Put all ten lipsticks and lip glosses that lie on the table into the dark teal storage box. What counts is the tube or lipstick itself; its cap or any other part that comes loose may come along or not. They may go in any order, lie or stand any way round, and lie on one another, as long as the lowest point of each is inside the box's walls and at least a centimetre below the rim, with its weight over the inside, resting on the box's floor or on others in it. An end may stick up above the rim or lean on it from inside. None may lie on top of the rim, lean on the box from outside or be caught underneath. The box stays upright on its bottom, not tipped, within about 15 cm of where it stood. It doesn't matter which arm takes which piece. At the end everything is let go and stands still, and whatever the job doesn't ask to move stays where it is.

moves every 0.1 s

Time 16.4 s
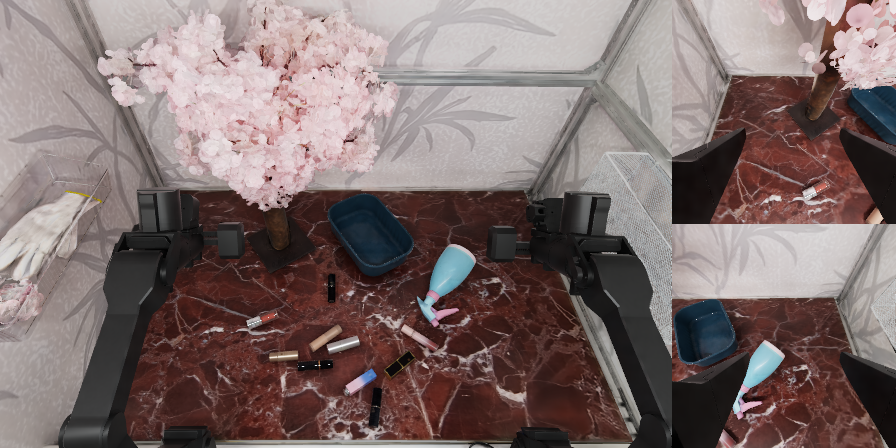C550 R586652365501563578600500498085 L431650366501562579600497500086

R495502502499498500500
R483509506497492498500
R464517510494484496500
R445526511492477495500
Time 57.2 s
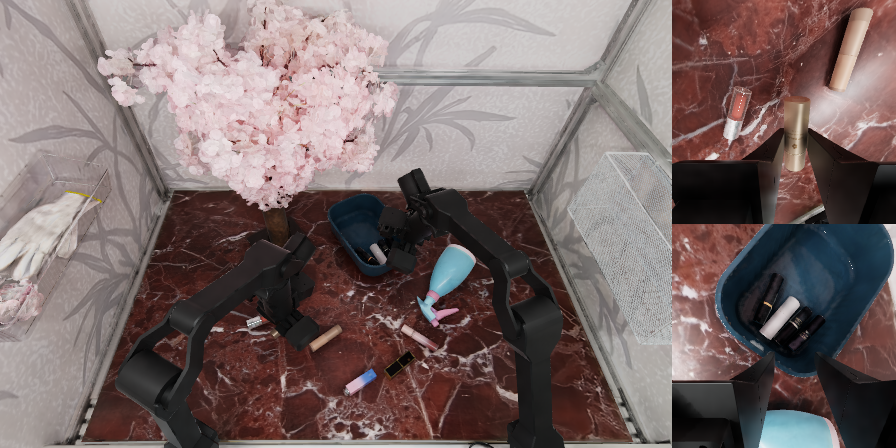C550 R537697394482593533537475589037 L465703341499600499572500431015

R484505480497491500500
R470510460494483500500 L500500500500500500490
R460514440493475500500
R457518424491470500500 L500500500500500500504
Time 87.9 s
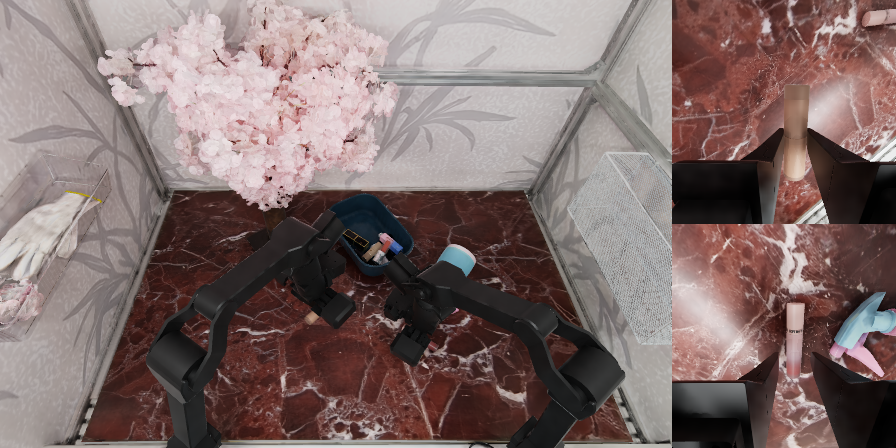C550 R545710341509599508559488580029 L486693347517599498572486432016

L504500508502499499490
L515501531508497497504
L529502559516493494500
L539502581522490492500
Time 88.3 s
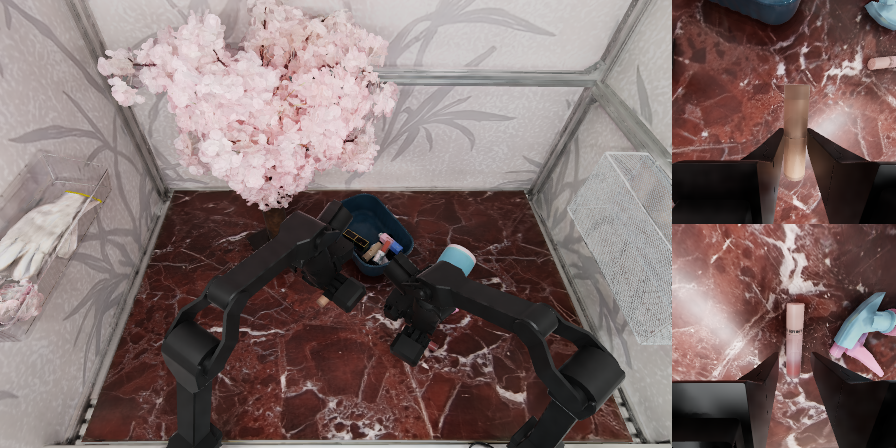C550 R545710341509599508559488580029 L494694363522597513575491435016

L543500591525488490500
L542496591525487489490
L537494581522488488490
L528493563518490489504
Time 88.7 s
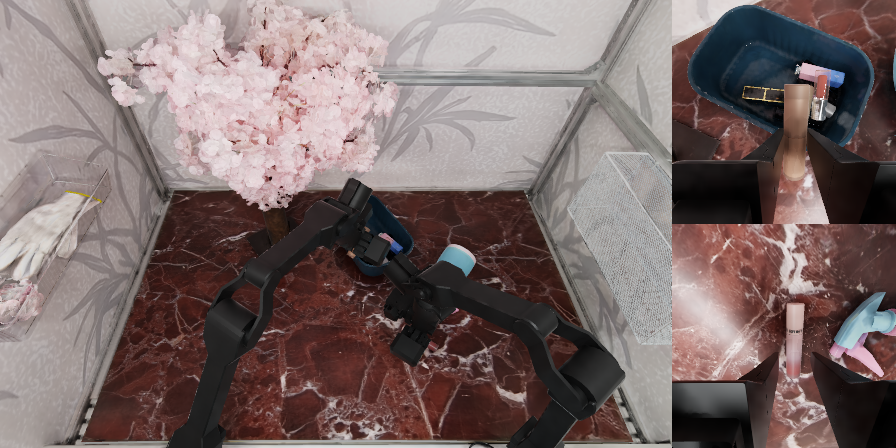C550 R545710341509599508559488580029 L510694396531583547585499447016

L516496539512493493500
L506499516505497498500
L502500503
L500500500500500500490
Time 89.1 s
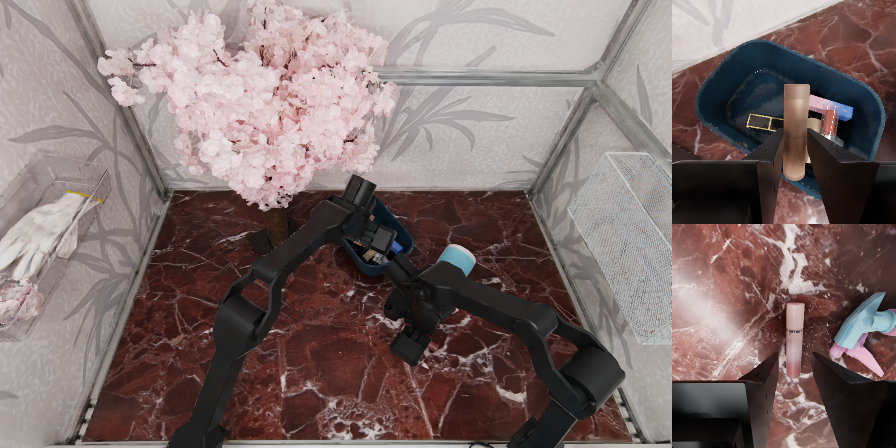C550 R545710341509599508559488580029 L512694403532578554587499450016

hold
L500500500500500500504
hold
hold
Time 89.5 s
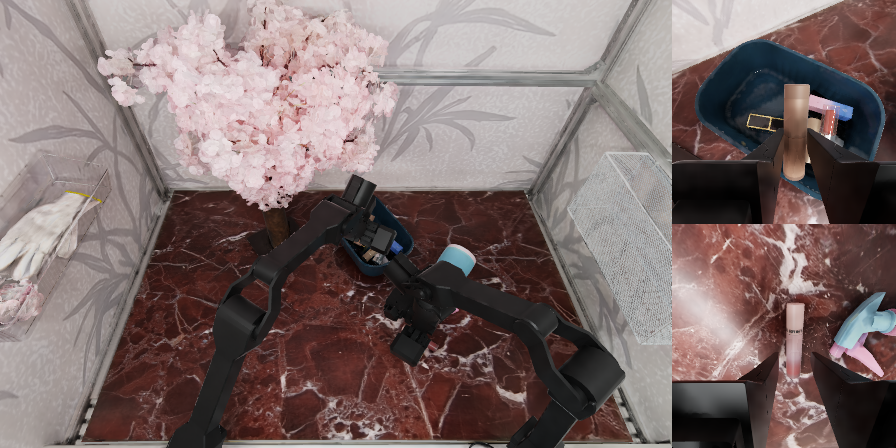C550 R545710341509599508559488580029 L512694403532578554587499450016

hold
hold
R502505502 L501505502500500500490
R502511503500498500500 L502510504
R503514503 L503512504500500500504
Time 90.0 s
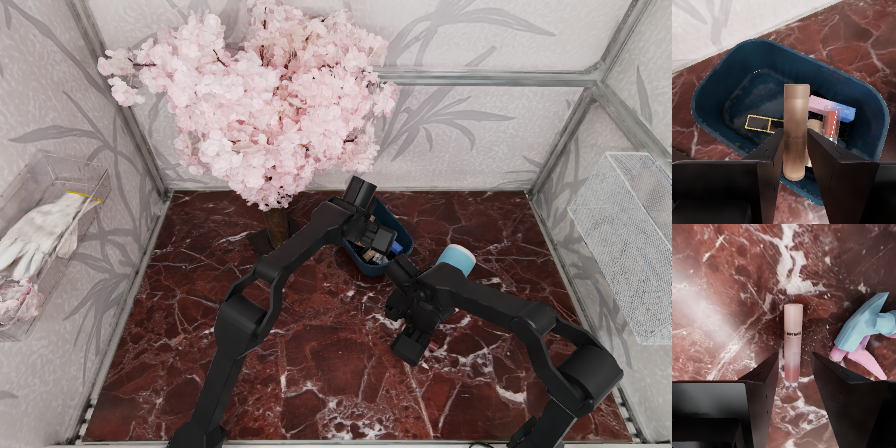C550 R546713341509599508558488580029 L513696404532578554587499450016

R503515501 L503513504
R503515501 L503513504
R502515501 L503513504
R500508501499500500479 L503513504
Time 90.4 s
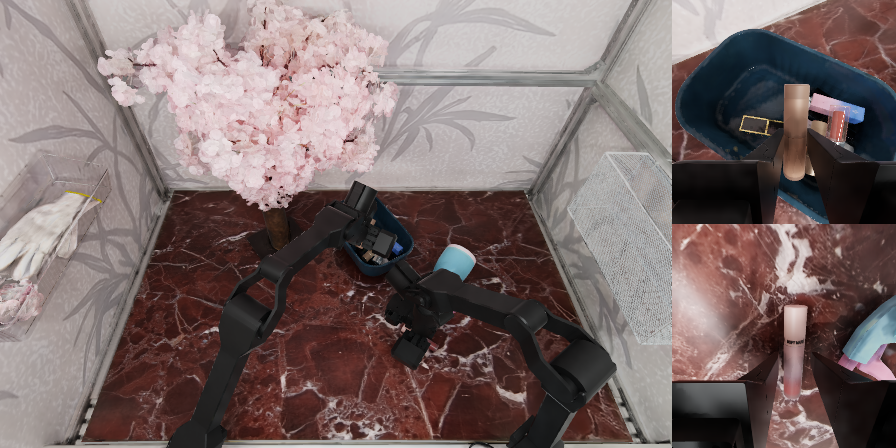C550 R547718342509599508558488581024 L514701405532578554587499450016

R500503500499500500479 L503513504500500500490
R499500501500500501490 L503512505
R500500500500499500494 L503513504500500500504
R500500500500500500494 L502508503
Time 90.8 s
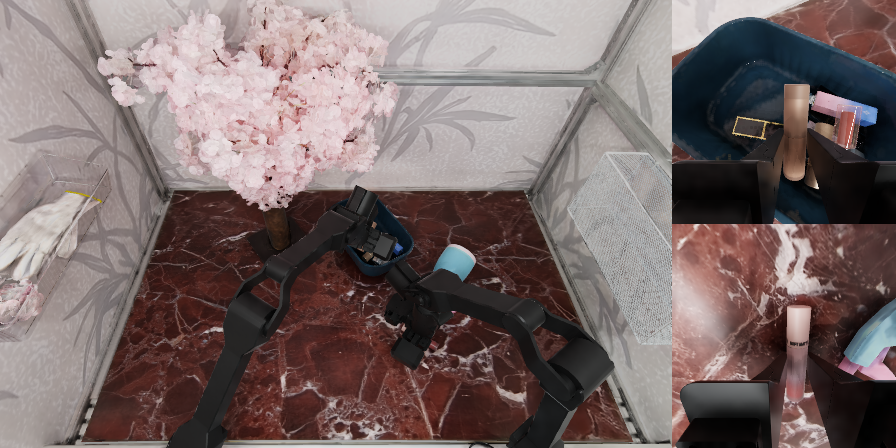C550 R547719342509599508558489581015 L515706407532578554587499450016

R500495500500500500494 L501502501500500500514
R500491500 L500500500500500500513
R500490500 L500499500500500500508
R500489500 L500494500
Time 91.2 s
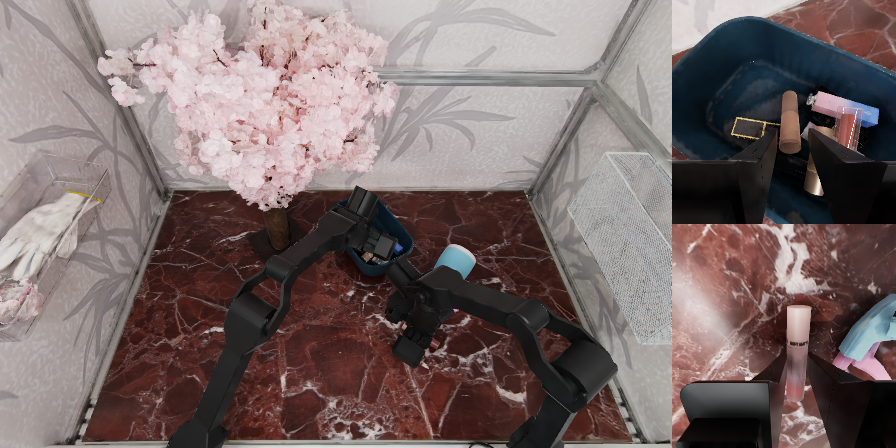C550 R547716342509599508558489581015 L515706407532578554587499450028

R499487502 L500488499
R498486503501508501490 L499485499
R498485504502516502490 L499486498
R497486506502521502490 L499486498
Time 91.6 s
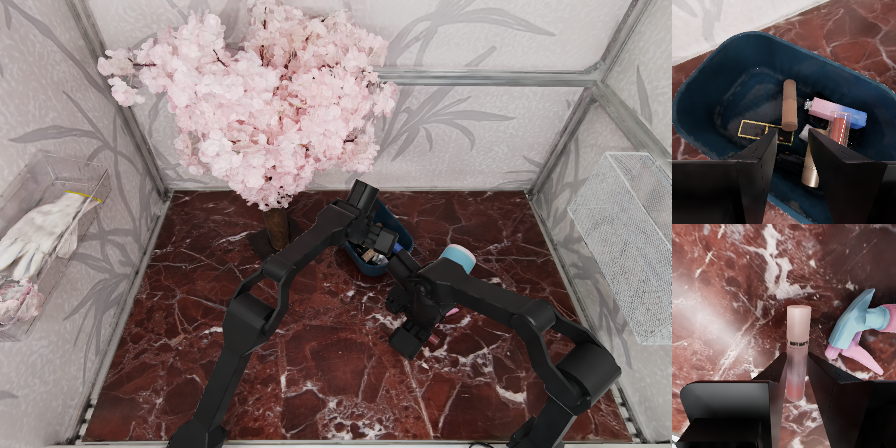C550 R546710343508599508569488572015 L515700407532578554587499450028

R497487506501520502490 L498486497
R498492504501512501490 L499491498
R499498501500504500490 L500497500
hold
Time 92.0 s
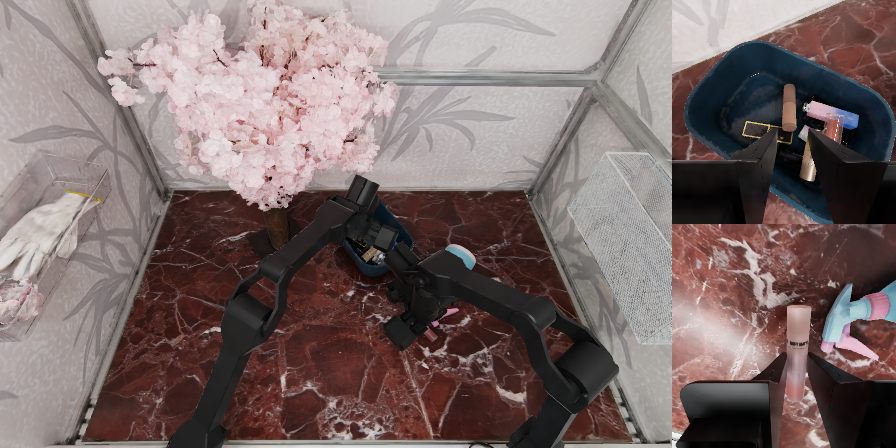C550 R545708344509599508578488561015 L515697406532578554587499450028

hold
hold
hold
L496501494498500501500
L486501480494500504500
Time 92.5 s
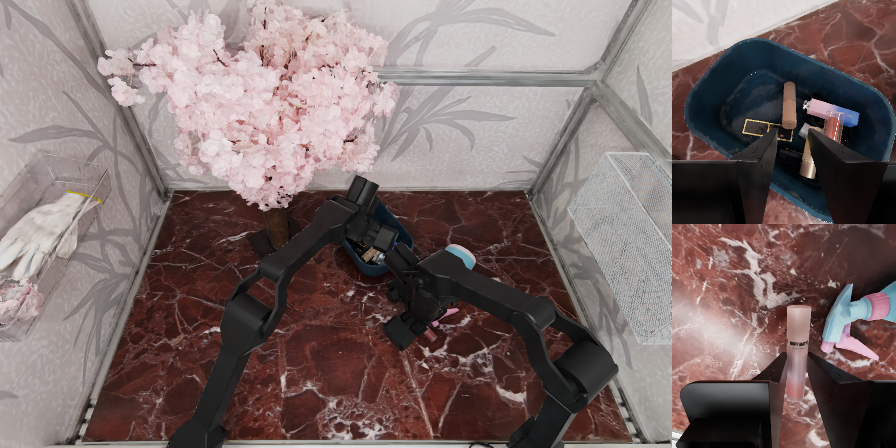C550 R545708344509599508578488561015 L513697404531579552587499450028

L471503459487500508500
L457504440482500511500
L447504426479499513500
L443503416478499513500
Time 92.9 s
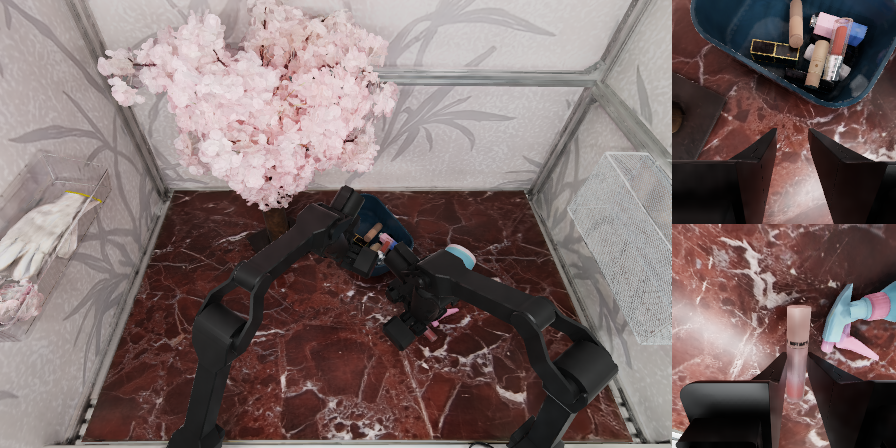C550 R545708344509599508578488561015 L496697380517593531587500451028

L443502414478500513500
L447501420480500511500
L458501435484500509500
L474501459490499506500
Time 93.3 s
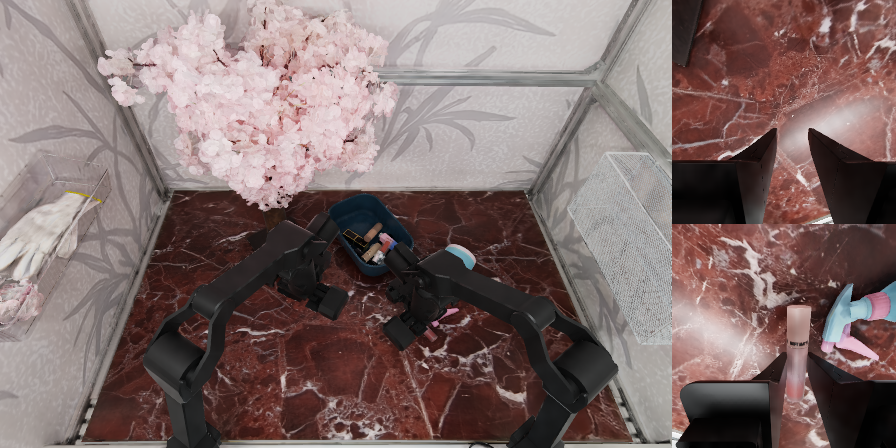C550 R545708344509599508578488561015 L478696351504600507587500451028

L489500483496500502500
L497499497
hold
hold
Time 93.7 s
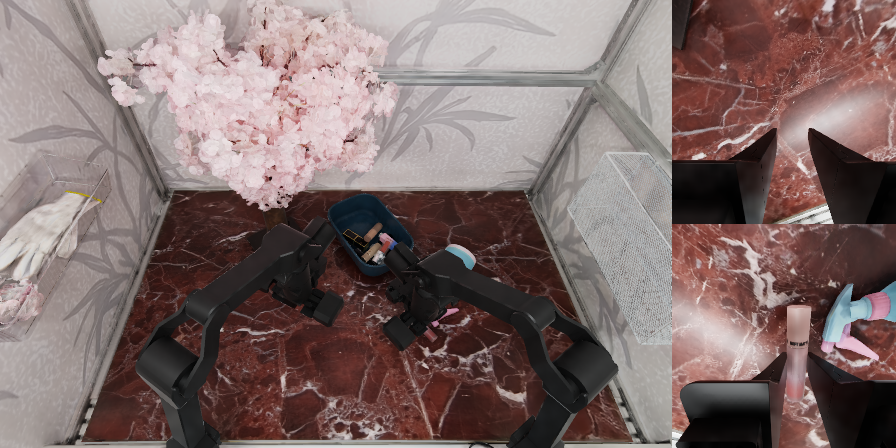C550 R545708344509599508578488561015 L476696348503600505587500451028

hold
R498499504501500501490
R492496513502501503490
R484493527505502505490
R478489540507503508490
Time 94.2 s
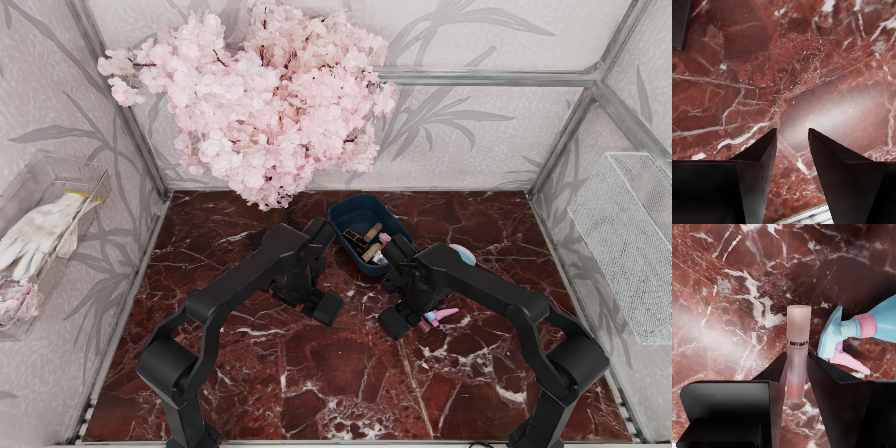C550 R541706351505599512580489560015 L476696348503600505587500451028

R473486551509503510490
R471483558510504511490
R470481562512504511490
R471480564512504512490
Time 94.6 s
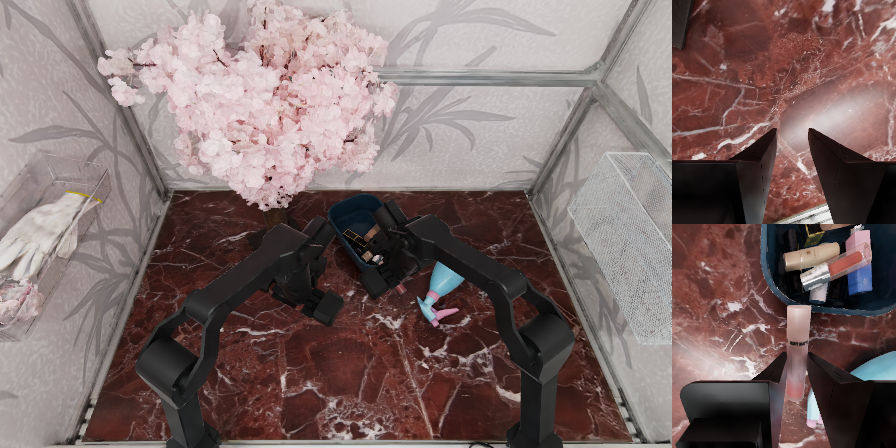C550 R529701375491596527584493554015 L476696348503600505587500451028

R474480564512504512490
R477480560512503512490
R481481555512503511490
R485483547510502509490
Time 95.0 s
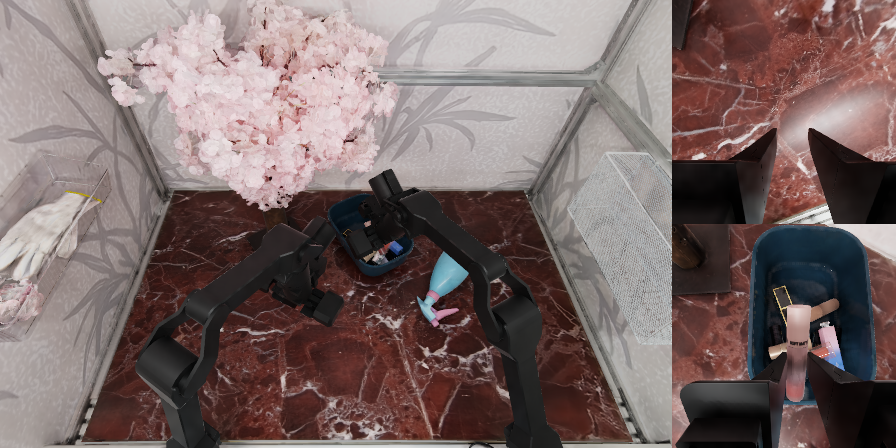C550 R520694398478588542587498549015 L476696348503600505587500451028

R488486538508502508490
R492489528507501506490
R496493517504501503490
R499497507
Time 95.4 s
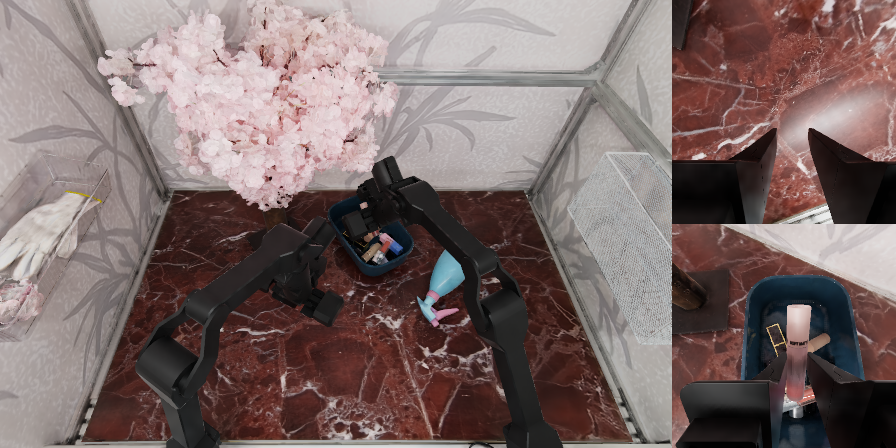C550 R518691408474583549588500548015 L476696348503600505587500451028

R499499502
hold
hold
hold
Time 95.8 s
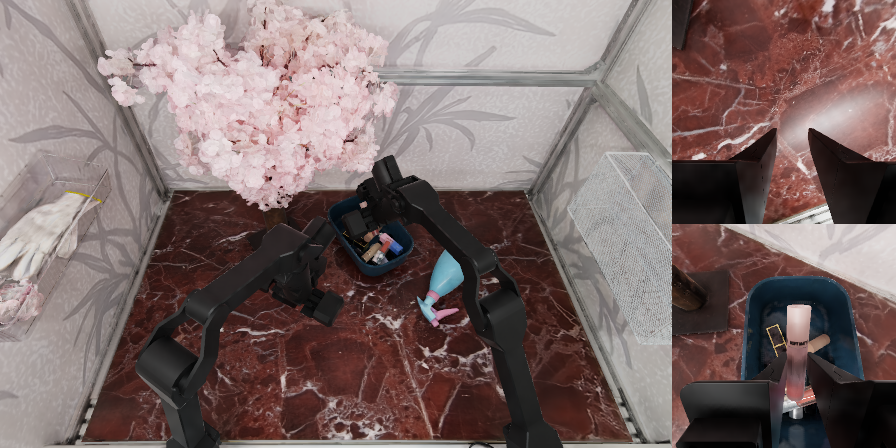C550 R517691408474583549588500548015 L476696348503600505587500451028

hold
R499505501
R498509503
R498513504
R498514505
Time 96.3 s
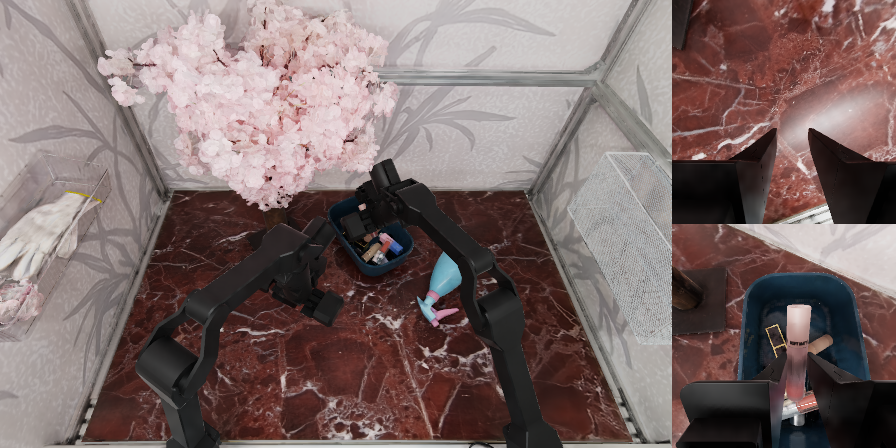C550 R517695409474583549588500548015 L476696348503600505587500451028

R497513504
R497513504
R498513504
R498513504
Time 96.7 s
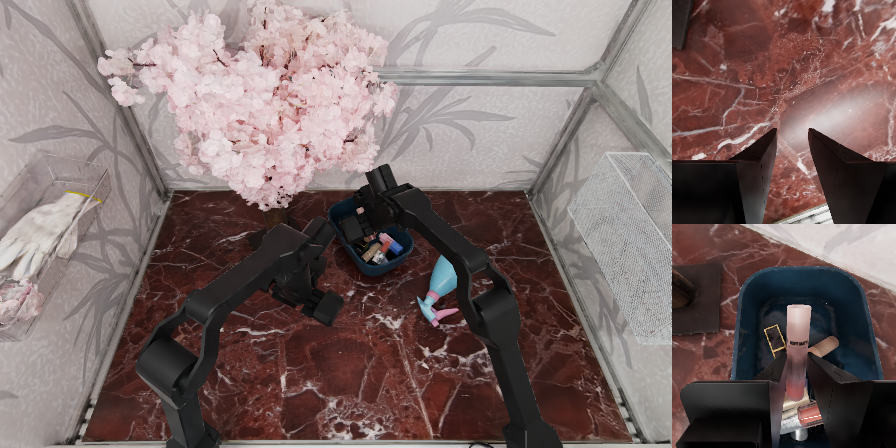C550 R516700411474583549588500548015 L476696348503600505587500451028

R497513504
R497513504
R499508503
R499508502
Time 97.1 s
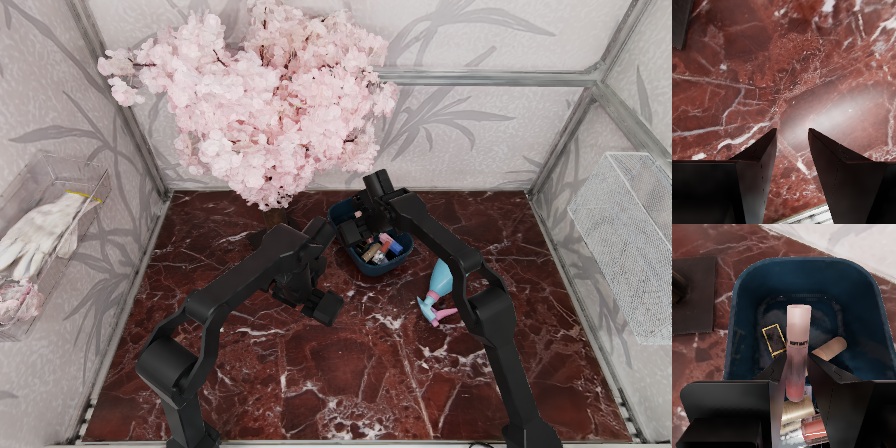C550 R515704412473583549588500548015 L476696348503600505587500451028

R498507504
R499509503
R499504501500500500514
R500500500500500500512
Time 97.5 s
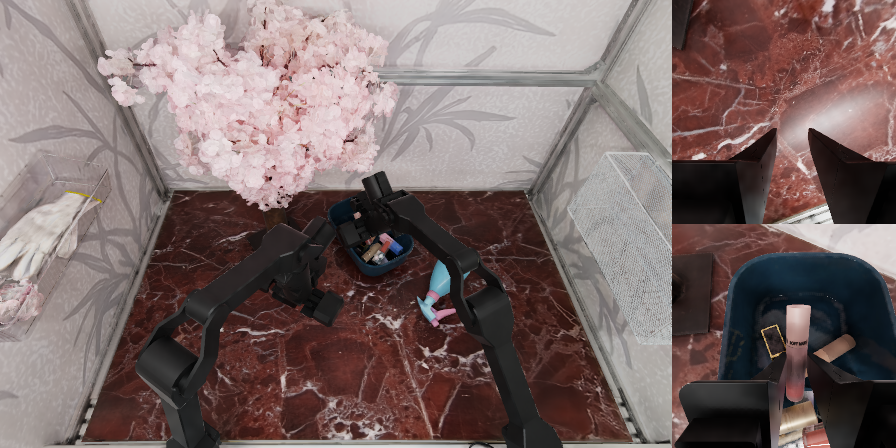C550 R515706413473583549588500548023 L476696348503600505587500451028

R500493499500500500511
R500488499
R501485498
R502485498
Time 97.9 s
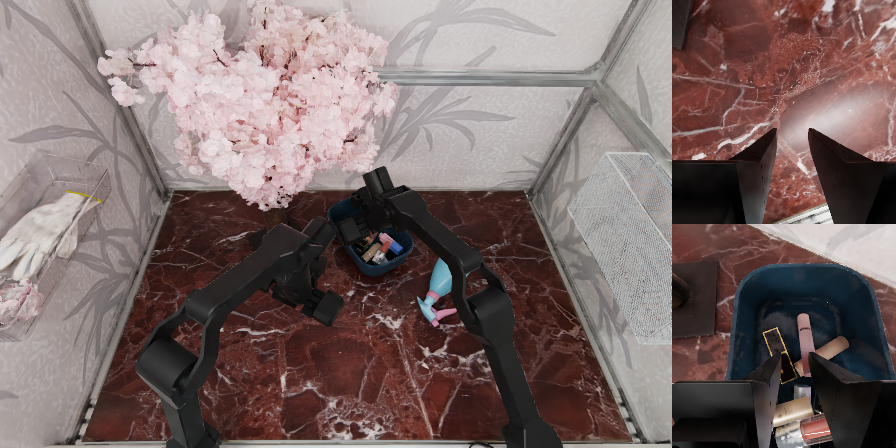C550 R515702412473583549588500548025 L476696348503600505587500451028

R501486497
R502486497
R501491498
R500497499
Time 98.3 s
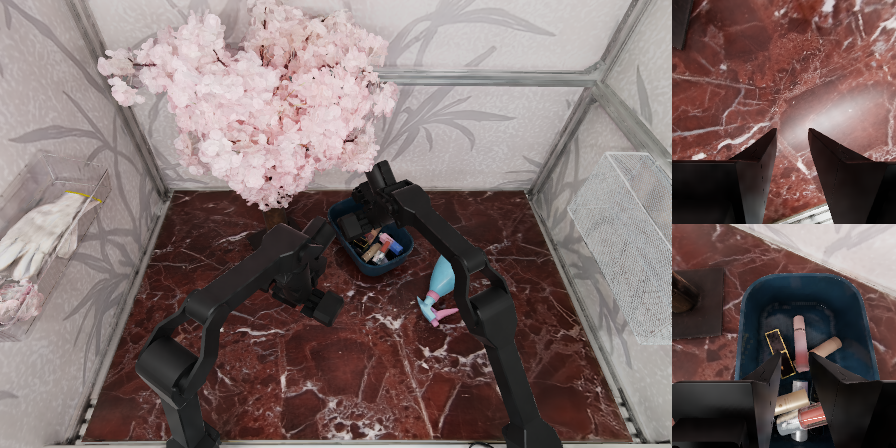C550 R515697411473583549588500548025 L476696348503600505587500451028

hold
hold
hold
hold
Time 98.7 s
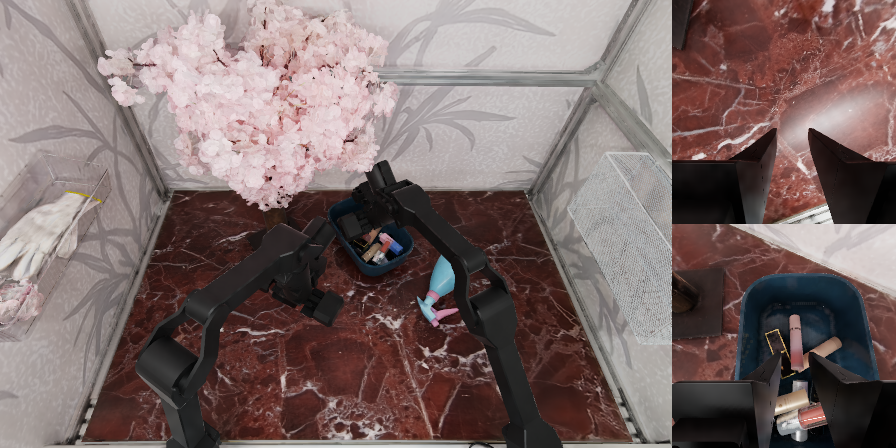C550 R515697411473583549588500548025 L476696348503600505587500451028

hold
R513498498498502499500
R548493493493508497500
R587488482487515494500
R610483467483519492500
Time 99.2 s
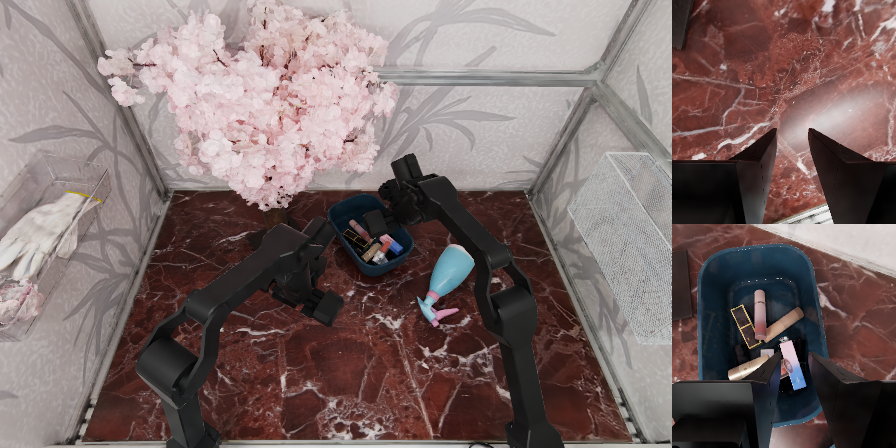C550 R538693406484590541594500535025 L476696348503600505587500451028

R609481453481519493500
R589484449483517495500
R556490462489511497500
R521496483495504499500
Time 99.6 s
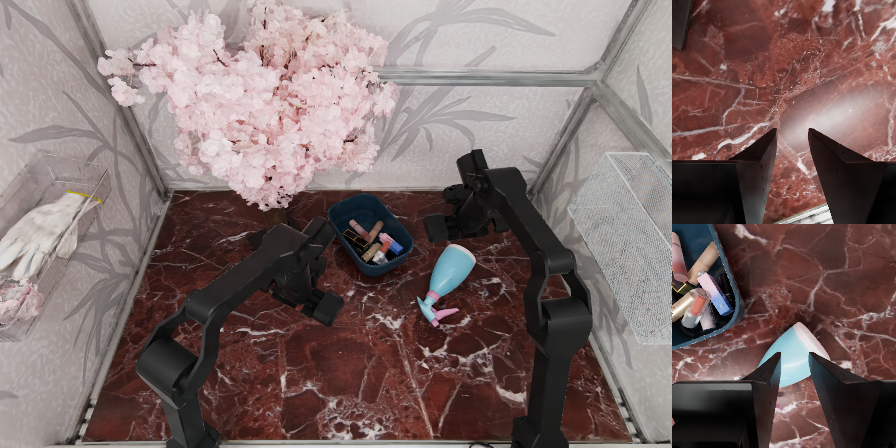C550 R568687390497597525599499516025 L476696348503600505587500451028

R503500496
hold
hold
hold
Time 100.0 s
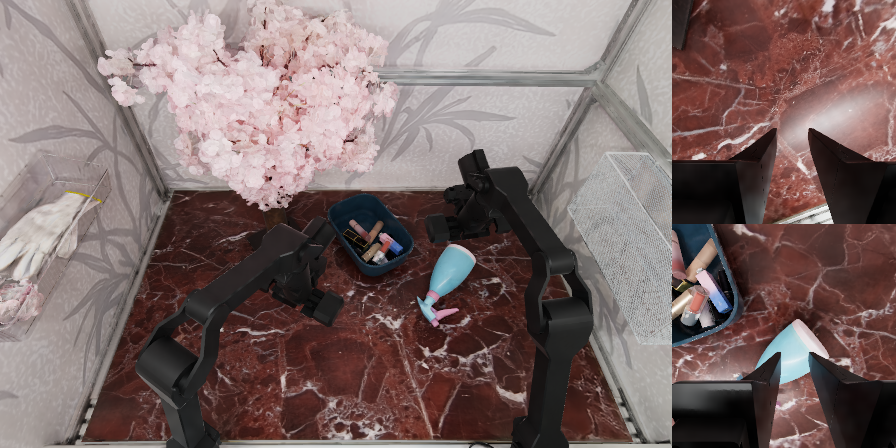C550 R568686389497597525599499516025 L476696348503600505587500451028

hold
hold
hold
hold
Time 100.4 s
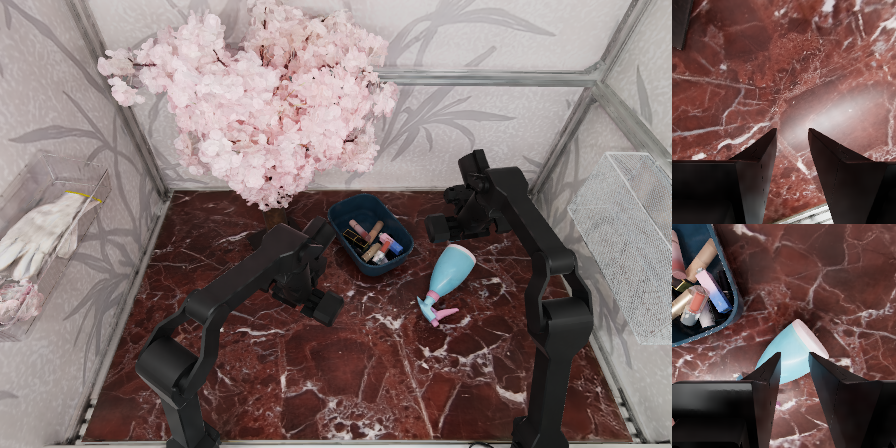C550 R569686389497597524599499516025 L476696348503600505587500451028

hold
hold
hold
hold
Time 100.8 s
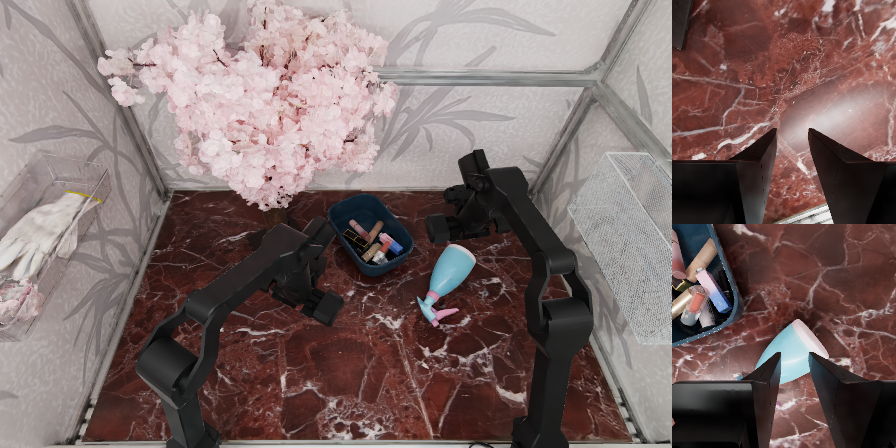C550 R569686389497597524599499516025 L476696348503600505587500451028

hold
hold
hold
hold
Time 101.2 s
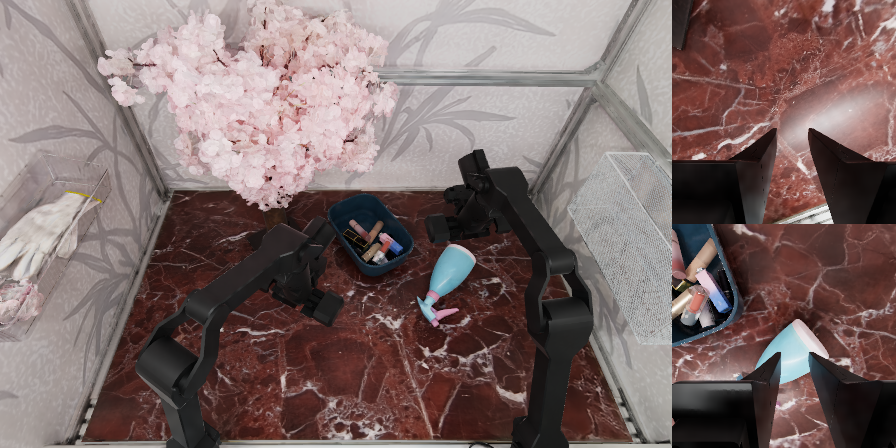C550 R569686389497597524599499516025 L476696348503600505587500451028

done
